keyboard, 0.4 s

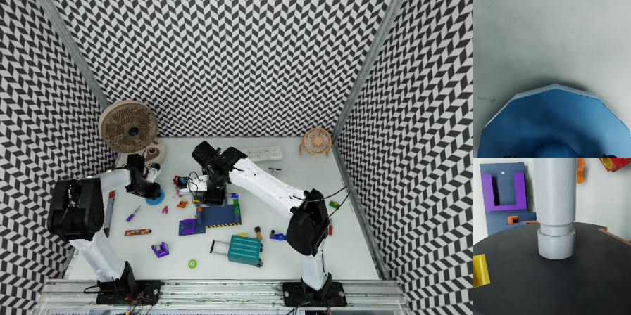R -105 675 391, -34 93 13, -6 -16 99, 72. L -374 843 491, 7 96 26, 96 0 -26, 43. Camera 871, -1 77 64, 100 1 0

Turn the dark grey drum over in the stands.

R> d16 f26 w1 k1 l9 x15 L> d1 r42 s18 i1 e1
